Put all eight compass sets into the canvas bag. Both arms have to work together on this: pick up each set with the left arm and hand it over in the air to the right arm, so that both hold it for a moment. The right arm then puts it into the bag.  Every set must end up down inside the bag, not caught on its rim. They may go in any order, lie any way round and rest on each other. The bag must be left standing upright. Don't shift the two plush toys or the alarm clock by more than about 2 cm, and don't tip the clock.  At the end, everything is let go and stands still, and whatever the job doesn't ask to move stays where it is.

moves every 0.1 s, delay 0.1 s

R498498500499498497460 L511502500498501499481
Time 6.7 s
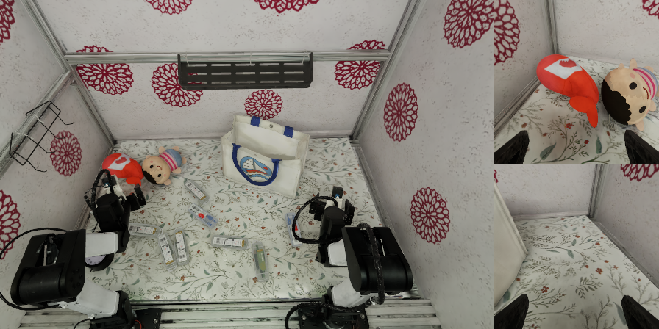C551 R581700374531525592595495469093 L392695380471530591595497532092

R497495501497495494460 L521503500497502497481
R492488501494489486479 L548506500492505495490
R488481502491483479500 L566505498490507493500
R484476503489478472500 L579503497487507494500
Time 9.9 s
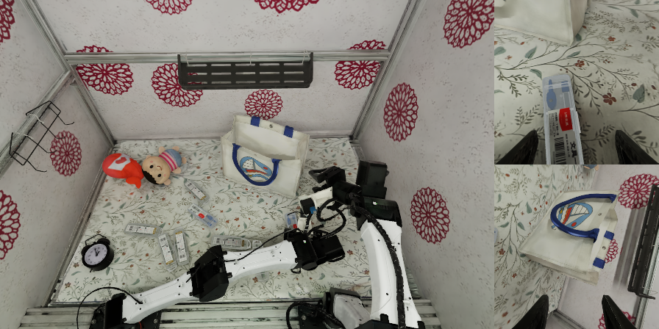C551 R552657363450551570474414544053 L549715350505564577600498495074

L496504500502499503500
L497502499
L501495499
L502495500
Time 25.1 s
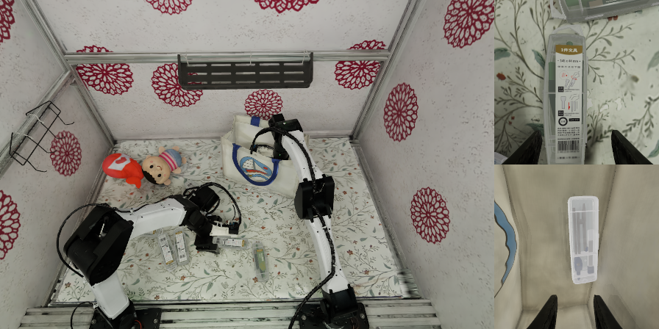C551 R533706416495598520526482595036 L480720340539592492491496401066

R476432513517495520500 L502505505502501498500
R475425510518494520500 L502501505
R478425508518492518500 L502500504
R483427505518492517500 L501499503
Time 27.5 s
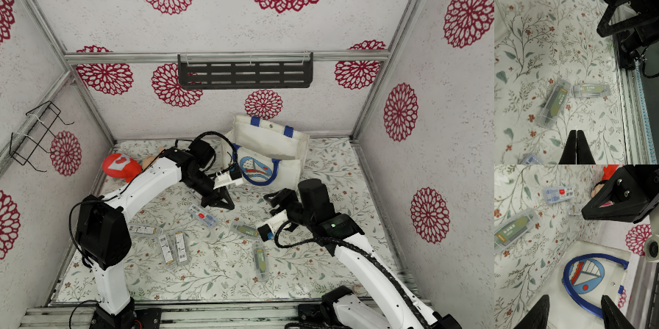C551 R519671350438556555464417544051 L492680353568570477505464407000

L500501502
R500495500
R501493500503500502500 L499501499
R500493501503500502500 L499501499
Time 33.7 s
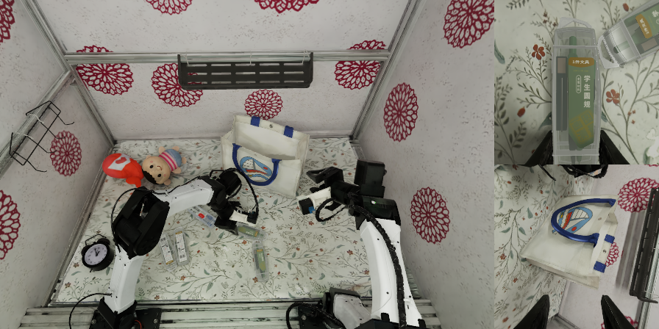C551 R548658362447551568474414545051 L496722355538591485466498406039

R457520484496497502500 L500479500499499500460
R457521484498496500500 L499451499493492495490
R459520486500496499500 L498425498488484490490
R464518488502496498500 L496402494478474484490
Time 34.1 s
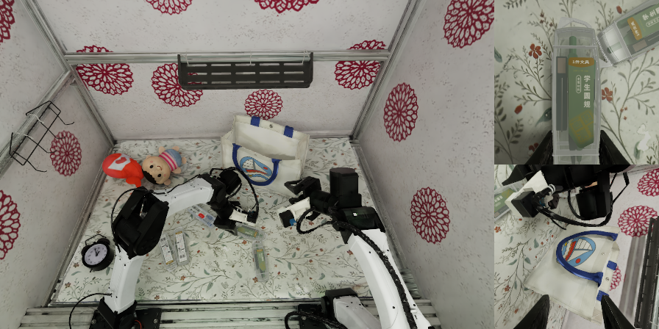C551 R532663355438552559471415545051 L495719354537591482468494405039

R467516490503497498500 L493387491471466480490
R475513493503499498500 L492396489468466480490
R480510495503500498500 L493412484466469482490
R490507499503502499500 L498438483472479486490
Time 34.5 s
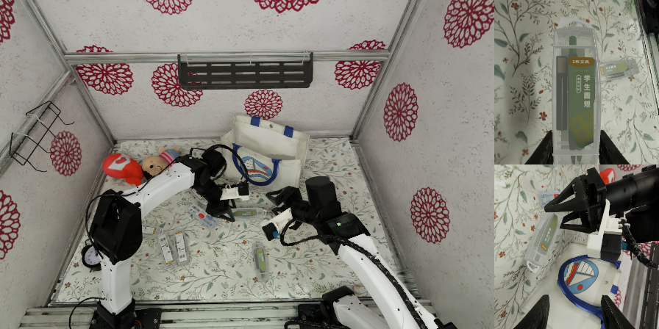C551 R520668350434552554466415541051 L492693354556580478495476403039

R496505501503502499500 L501454486479486489490
R500505502502503499500 L502465491488492491490
R501504501 L502469495494495492490
R501505500 L502471498498496493490
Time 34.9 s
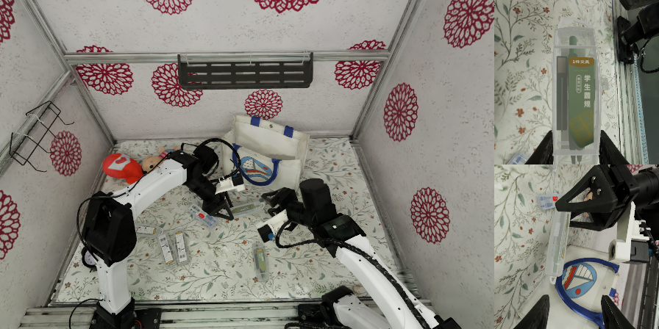C551 R517668349434551555466415539051 L492687351563572471507457410039

R502506500 L501472500500497493490
R501506500 L501472500501497493490
R501504500 L501473500501498493490
L501476500501498494490
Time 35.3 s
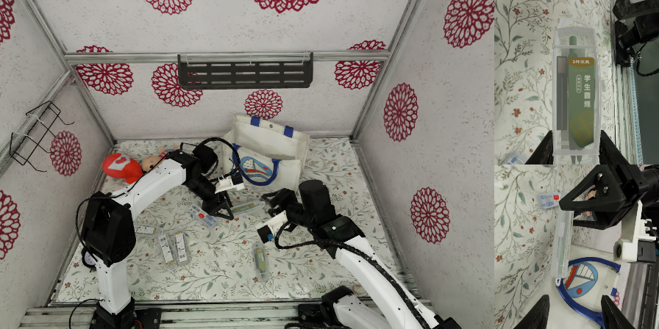C551 R517669349435552555466415540051 L492684350565570471508455411039

L502484501501499496490
L501494500
hold
L500503500
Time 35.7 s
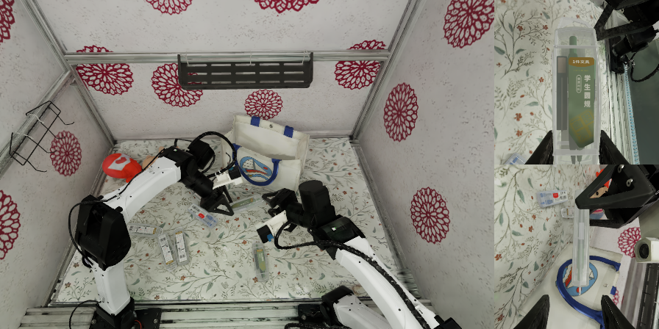C551 R518669350435551556466415539051 L492679350569567472507456410039

L500503501
L500503501
L500503501
L500503501
L500503501
L500503501
L500503501
L500503501
L500503501
L500503501
L500503501
L500503501
L500502501
L500503501
R492506504 L500502501
R485510510500500501500 L500502501
R479516518
R478517525501503501500
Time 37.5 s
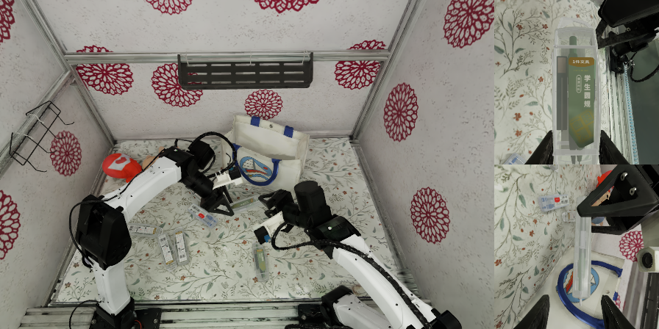C551 R514672350434553554465415540051 L492679350568567472507456411039

R481510524502503502500
R485504521504504502500
R493497516504504502500
R497495511504503502500
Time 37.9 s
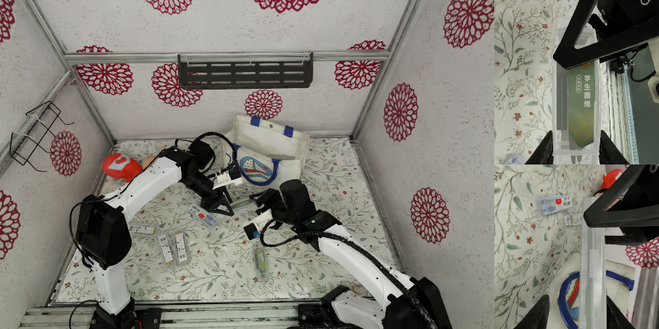C551 R508677355434553553465416541051 L492679350568567472507455411039

R501495508503503501460
R501497506502502501460
R502498505501502500479
R503501503500502499493
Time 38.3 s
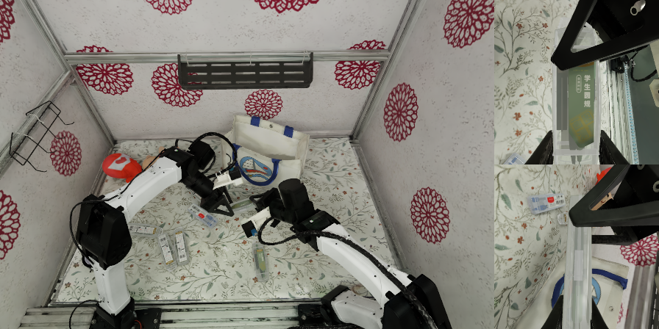C551 R507676356434551555467414539019 L492679350568568472507456411040

R502501503500502499493
R502501503500502499493
R502501503
R502501502
R502501502
R502501502
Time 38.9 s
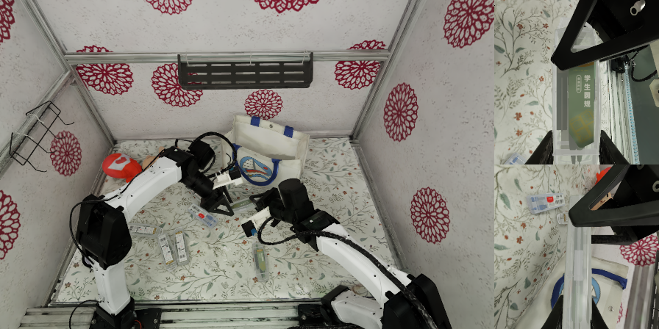C551 R507676357434550556467414539019 L492679351568568472507456411040

R502501502 L500499499500500500528
R501502501 L500499499500500500528
R501501501 L500500499500500500526
R498496499
R496492498502497503490
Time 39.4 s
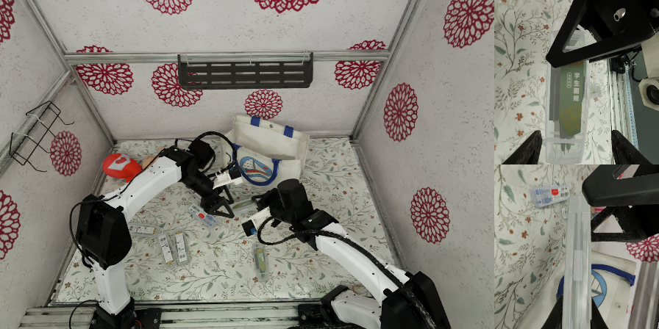C551 R509678358438554557466416542019 L492679351568568473507456410066

R496492498502497503490 L499501498
R496492498502497503490 L499501498
R495492498502497503490 L494497500
R496492498502497503490 L489494502500501500500
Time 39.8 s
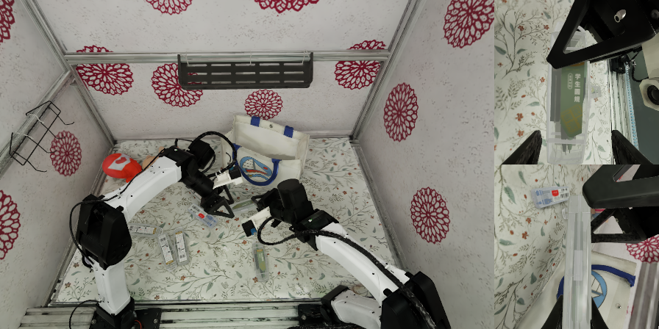C551 R509678357437553557466416542019 L492679351568568473507456410067

R497493499502498502490 L472488497497498503500
R499496500 L457483491494495505500
R501491507499501502490 L455482473494489516500
R503485514496504503490 L459480457497485525500
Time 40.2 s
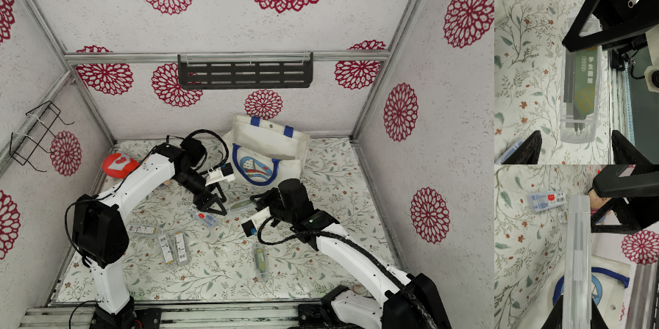C551 R508676357435551556467414540019 L484677352568569474513454412067

R508466533491509506490 L476490450498481533500
R512455547485514509490 L490502453498477538500
R516453557480517511490 L502520463499471539500
R518459558475518513490 L505531473501465540500
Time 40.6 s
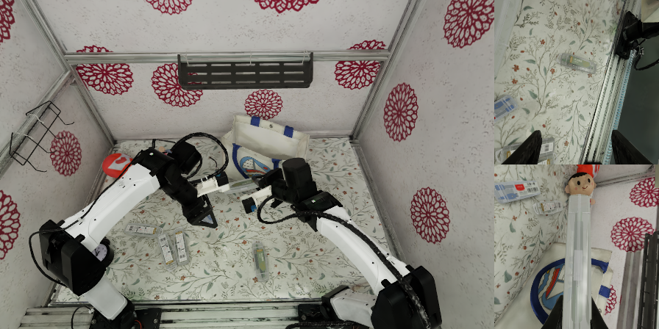C551 R509661370436547561479413545019 L480671337550585483536462415067

R520475557471518512490 L510535480506460536500
R521488556468518512490 L515531487513457532500
R521507554466517510490 L520535492519455526500
R521519553465517509490 L525538495523454523500
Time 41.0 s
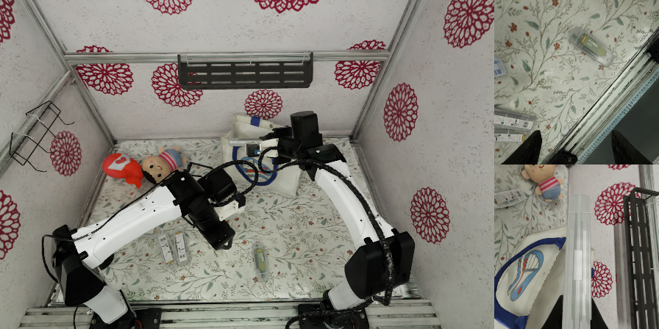C551 R515643393441549564501420561019 L487679325520598497568483428067

R520538549464517506490 L529540498527453516500
R520552546464518504490 L531539501532453511500
R518572536464517499490 L535534503536455502500
R516584529464517495490 L537530505540457496500
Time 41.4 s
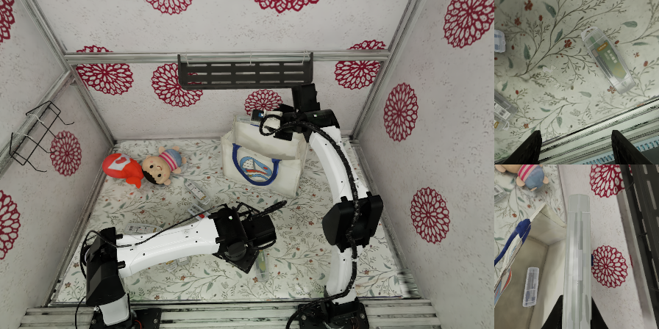C551 R520647414447559560518438577019 L497694318497598521589512456067

R514589516467515491490 L537527505540460489500
R514588507470514489490 L537525506541463485500
R513582495473512487490 L529519507536470484500
R512572492477510486490 L524512508532476484500
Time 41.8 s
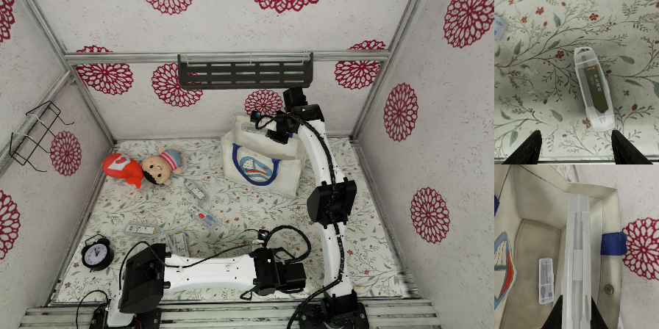C551 R523669423457576549526459587019 L510706315490586549599515493067

R511567489479509485490 L514503510525483487500
R511566486480508484490 L509498510519488490500
R515567483480507482490 L503496509514493495500
R520566482480507481490 L500496507510496498500
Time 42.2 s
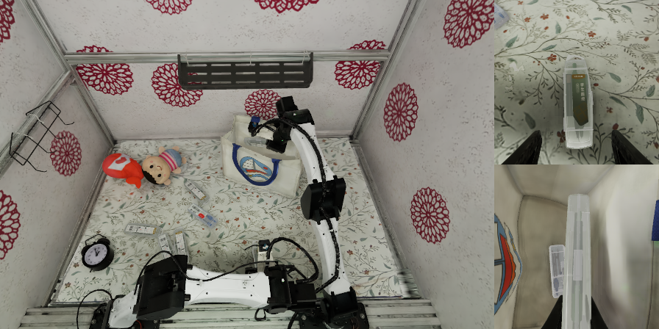C551 R525684422469587539528469591019 L515709315491577563599502511067

R522562482481506481490 L499497506508498501500
R523557482482506482490 L499499504507499502500
R519543483486504485490 L498499504507500503500
R515530484489503488490 L497500504507500503500
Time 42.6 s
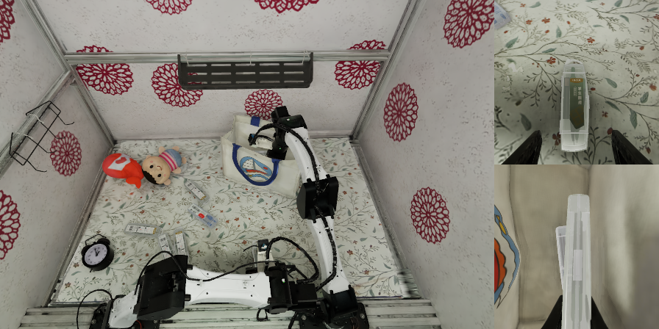C551 R529698420483594529529476593019 L516708316492575565599499514067

R510522486491502491490 L496500503505500503500
R507520487491501493490 L496499502504500503500
R506519487492501494490 L497499502502500502500
R505519488492501494490 L498500501
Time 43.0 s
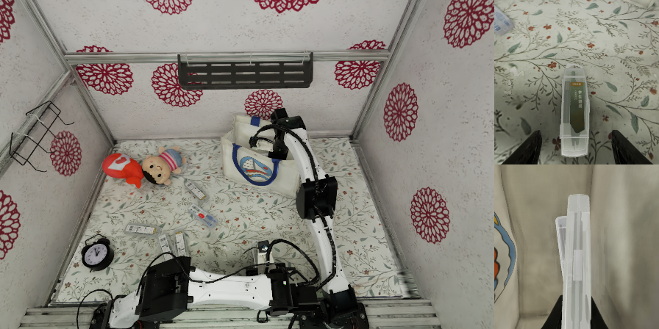C551 R531700419488595528530477592019 L516708317490572569599500514067

R505520487491500494490
R504514489493500495490
R504515490494500496490
R504515490494500497490
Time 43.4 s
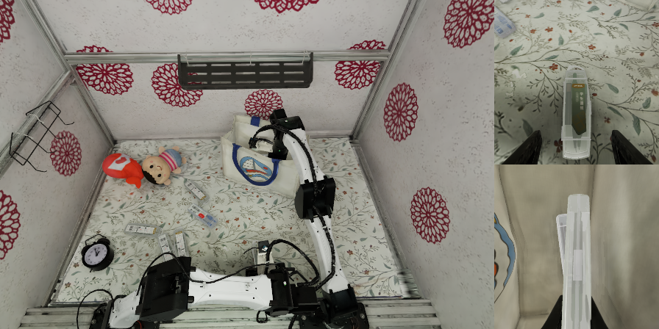C551 R531701418490596526530478593019 L515708317490571569599501514067

R503508493496500498490
R501492499
R501493499
R499495501
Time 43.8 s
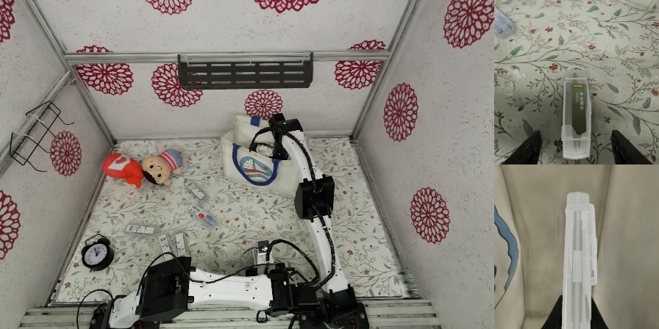C551 R532705416493598521530482594019 L515708317490571569599501514067

R499497501
R499498502
R499502501
R499502501
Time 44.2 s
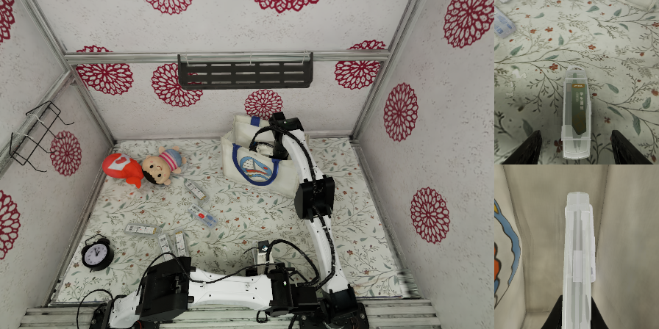C551 R532704416493597521530482594019 L515708317490571569599501514067

R499507501499500501518 L499508500
R499511501498501501518 L499516501
R499511500498501501513 L499527501
R499511500 L498535501
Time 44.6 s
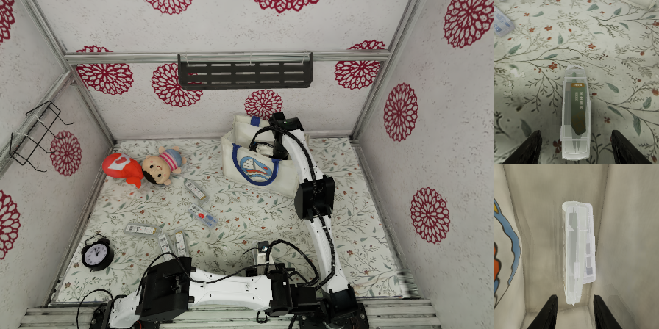C551 R532704416493597521530481594035 L515710317490571569599500514067

R499511500 L499534501
R499508500 L501529501
R499506500 L503520501
R499507500 L502516501
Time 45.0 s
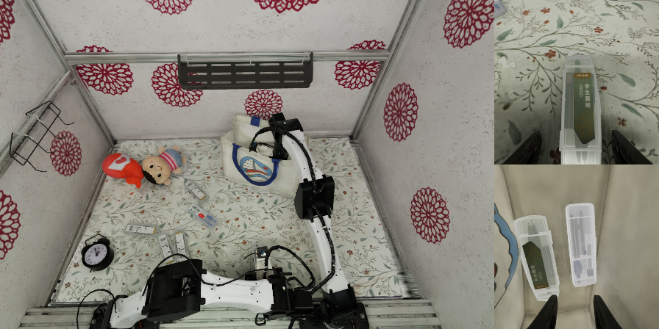C551 R532705416493598521530482594035 L515719317489571569599502514067

R499506499 L501511501
R499506499 L499508501
R499506499 L499505501
R500505499 L498504501
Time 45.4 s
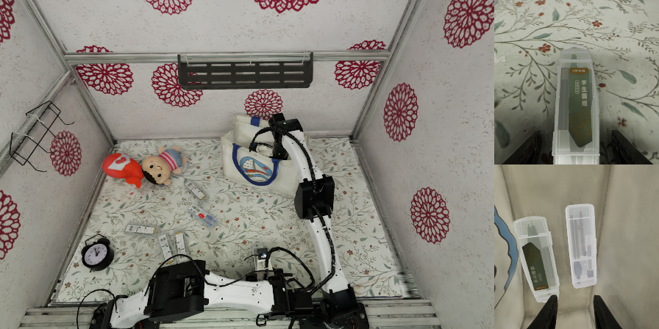C551 R532706416493598521530482594035 L515722317490572569599500514067

R500504500 L497504501
R500503500 L497504501
L497503501
hold
